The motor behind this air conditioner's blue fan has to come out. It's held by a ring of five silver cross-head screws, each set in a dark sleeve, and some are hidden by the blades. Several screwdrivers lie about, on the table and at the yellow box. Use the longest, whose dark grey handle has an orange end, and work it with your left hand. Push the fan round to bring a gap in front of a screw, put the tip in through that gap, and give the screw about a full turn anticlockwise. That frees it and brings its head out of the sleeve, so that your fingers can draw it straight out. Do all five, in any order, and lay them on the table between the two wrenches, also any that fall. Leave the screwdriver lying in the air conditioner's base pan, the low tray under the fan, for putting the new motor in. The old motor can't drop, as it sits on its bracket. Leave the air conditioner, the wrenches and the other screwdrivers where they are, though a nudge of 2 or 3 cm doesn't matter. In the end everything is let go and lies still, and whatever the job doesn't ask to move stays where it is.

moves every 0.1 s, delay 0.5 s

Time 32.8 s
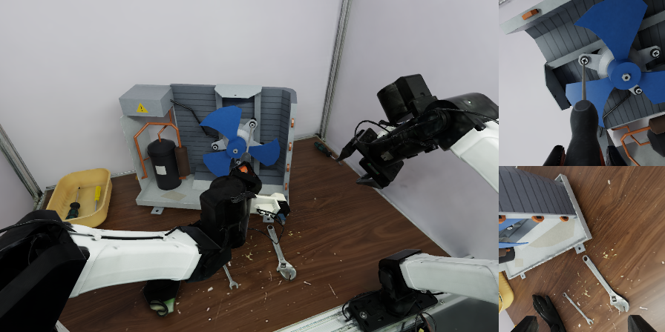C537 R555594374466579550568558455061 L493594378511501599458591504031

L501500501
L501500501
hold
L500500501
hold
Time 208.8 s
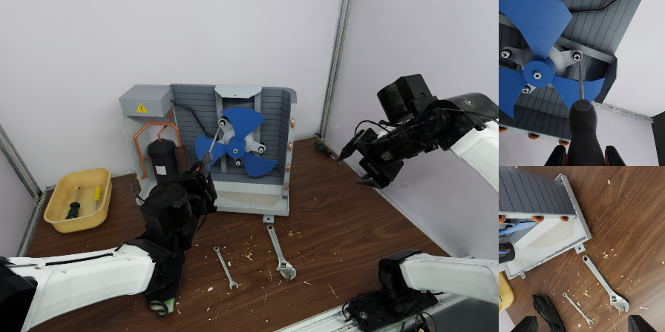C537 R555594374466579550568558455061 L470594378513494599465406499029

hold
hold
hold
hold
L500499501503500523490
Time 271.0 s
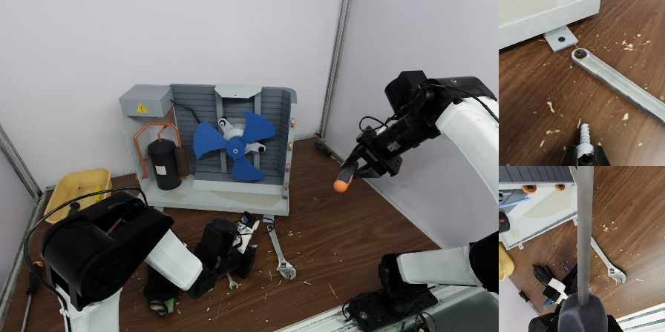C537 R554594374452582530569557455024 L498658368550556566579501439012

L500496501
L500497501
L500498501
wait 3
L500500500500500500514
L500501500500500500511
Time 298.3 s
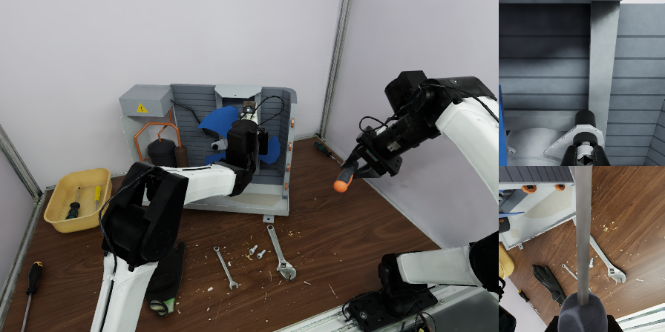C537 R554594374452582530569557455024 L499596431511501599599501489012

L493488459503498498500
L492492461502498499500
L493499461500501499500
L493509462498503500500
L493518463495504501500
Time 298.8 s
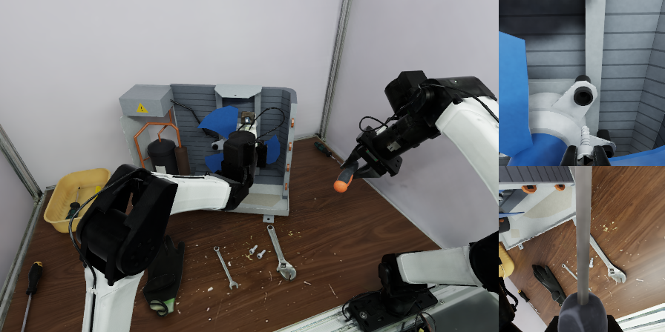C537 R554594374452582530569557455024 L498598419513505599599503487012

L496524466493506502500
L498528467492509502500
L499534466490511503500
L500527476492509503500
L501528476491509503500
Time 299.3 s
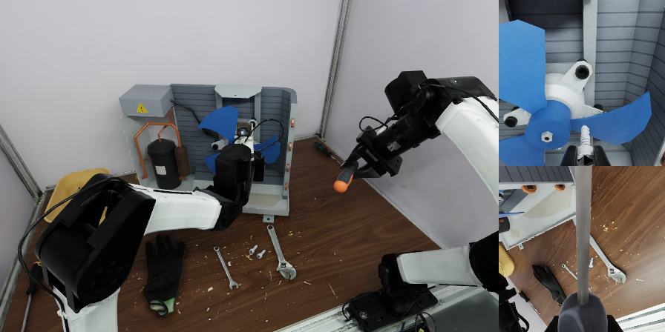C537 R554594374452582530569557455024 L496598405514505599599503485012

L501531474490510503500
L498539467488511504500
L498530475491508503500
L499530475491508503500
L499532473490509504500
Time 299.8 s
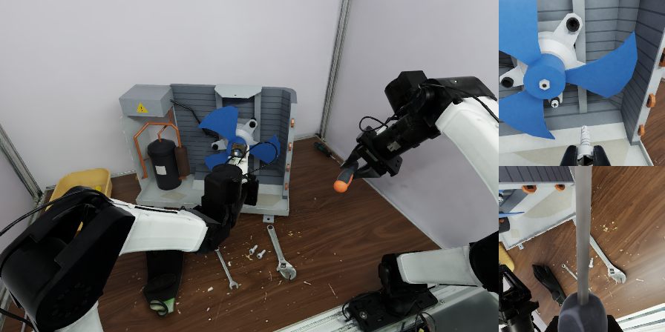C537 R554594374452582530569557455024 L494609393523516596597505476012

L497538467488511505500
L497530474490508504500
L498531474490509504500
L498533472490510504500
L496540466488511505500
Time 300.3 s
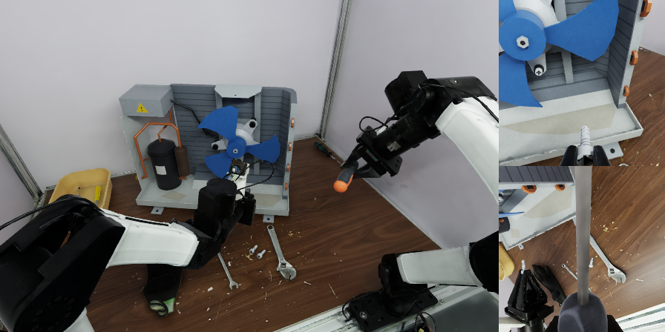C537 R554594374452582530569557455024 L494620385533527591593505465012

L496532473491508504500
L496532474491508504500
L496532474491509504500
L495536471490510505500
L495528477492508504500
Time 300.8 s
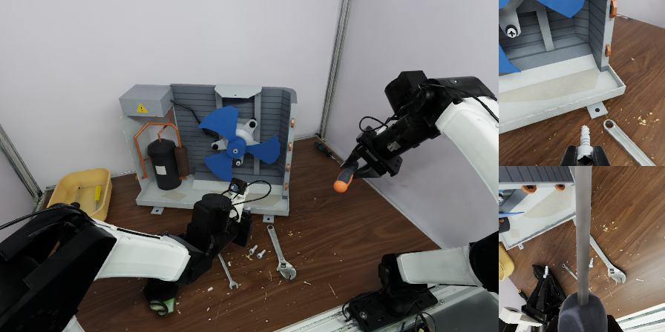C537 R554594374452582530569557455024 L494631375542539582588504454012

L496526482494506504500
L496526486496505503500
L495529487496504503500
L495529489496503503500
L496522492498502503500
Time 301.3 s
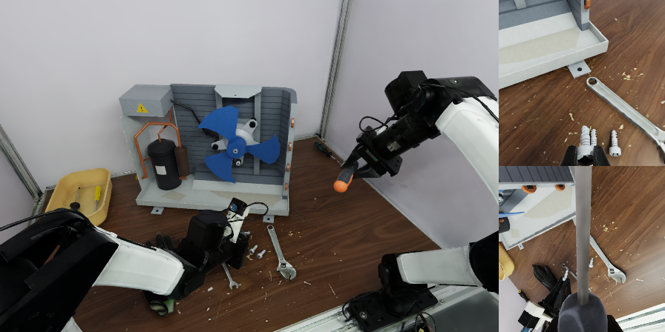C537 R554594374452582530569557455024 L493642366548550572583501444012

L497516494
L497515495
L496517495
L496518495
L496518495
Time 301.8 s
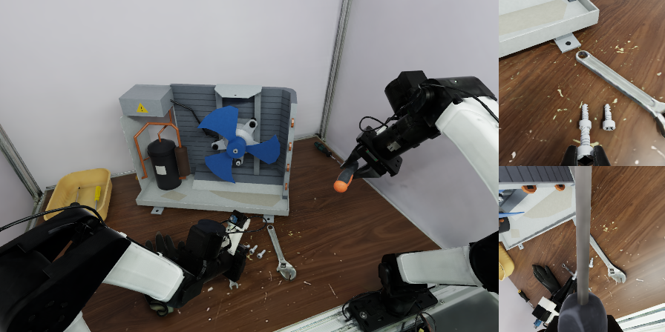C537 R554594374452582530569557455024 L493649362550554567580499441012

L496515495
L496512495
L496509495
L496509495
L496510494
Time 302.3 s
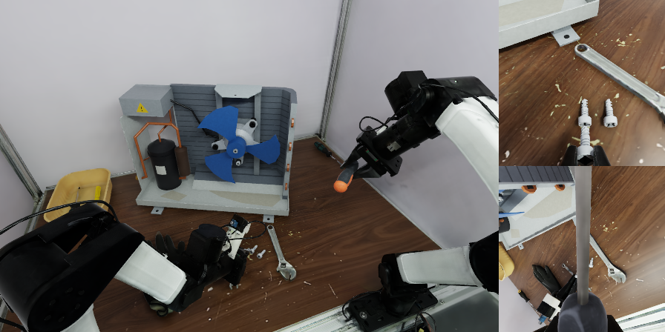C537 R554594374452582530569557455024 L493653362550554567580500440012

L495511494
L496510495
L498506497
hold
hold
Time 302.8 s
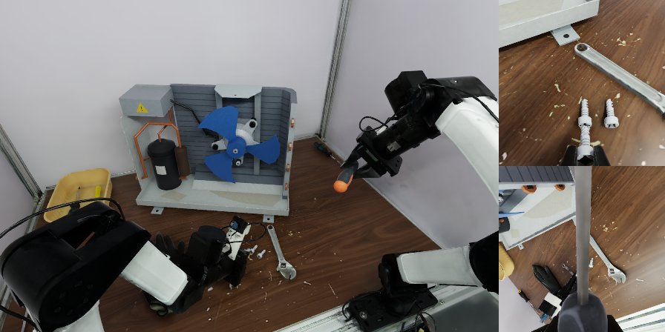C537 R554594374452582530569557455024 L493654362551554568580500440012

hold
hold
hold
L499501500499500500514
L499501500499500500511
